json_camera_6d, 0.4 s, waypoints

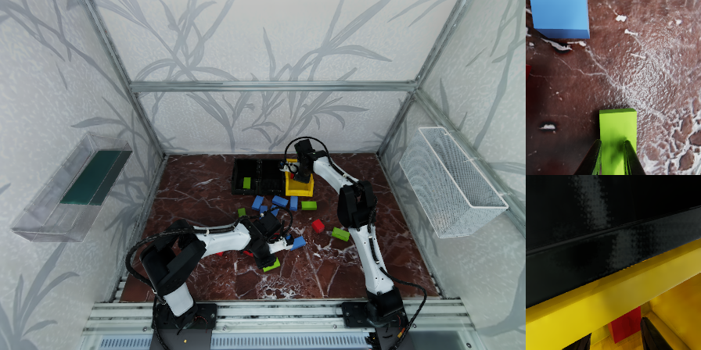R 172 2 1089, -8 25 96, 26 -93 26, 41. L 25 316 847, 32 65 69, 32 61 -73, 20. Camera 884, 0 -64 -77
{"right": {"position": [0.172, 0.002, 1.089], "rotation": [-0.961, -0.277, -0.012, 0.264, -0.928, 0.264], "gripper": 0.041}, "left": {"position": [0.025, 0.316, 0.847], "rotation": [0.893, -0.450, 0.010, 0.315, 0.611, -0.727], "gripper": 0.020}}

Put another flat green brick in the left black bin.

{"right": {"position": [0.157, -0.004, 1.014], "rotation": [-0.909, -0.410, -0.076, 0.379, -0.888, 0.260], "gripper": 0.040}, "left": {"position": [0.017, 0.308, 0.830], "rotation": [0.900, -0.434, 0.036, 0.318, 0.600, -0.734], "gripper": 0.000}}
